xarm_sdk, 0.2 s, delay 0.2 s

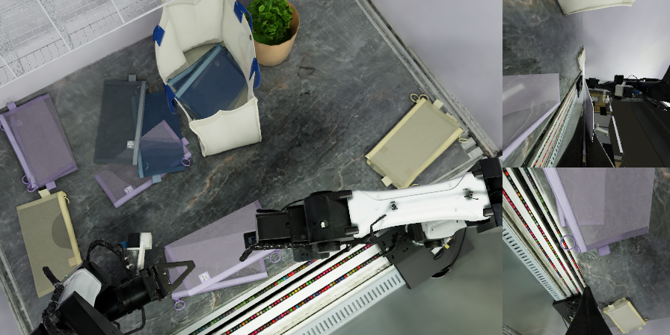R 123 -38 149, 2 5 -100, 93 -38 0, 0. L 189 189 116, -5 -99 -14, 0 -14 99, 3. Camera 102 87 1010, 22 -13 -97, -51 -86 0
right.set_servo_cartesian([123.4, -38.5, 149.3, -179.9, -2.9, 67.8])
right.set_gripper_position(0)
left.set_servo_cartesian([188.7, 189.5, 116.0, 98.2, 0.4, -2.9])
left.set_gripper_position(26)

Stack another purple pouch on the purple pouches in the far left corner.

right.set_servo_cartesian([123.6, -37.9, 150.0, -179.9, -3.1, 67.8])
left.set_servo_cartesian([228.7, 208.0, 125.1, 101.7, -0.3, 6.1])
left.set_gripper_position(0)
